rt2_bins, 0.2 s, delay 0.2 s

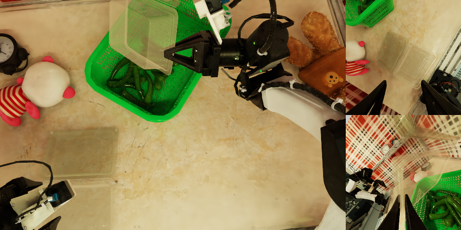R 429 -23 229, 7 100 6, 76 -2 -65, 12. L 168 248 185, 29 -25 -92, -90 -40 -18, 72. Camera 152 4 749, 27 -3 -96, -12 -99 0

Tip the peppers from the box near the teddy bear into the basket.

0 106 124 129 110 110 130 233 128 128 128 128 128 128 62
